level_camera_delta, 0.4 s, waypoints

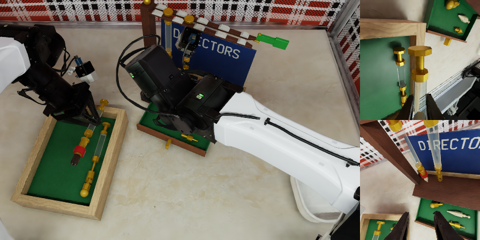R -8 526 380, -8 63 77, 94 29 -15, 32. L -185 619 325, 50 84 -18, 85 -52 -9, 14. Camera 755, 2 88 47, 100 -3 0

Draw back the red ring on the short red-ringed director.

R487518454460491517499 L579489494477493456486
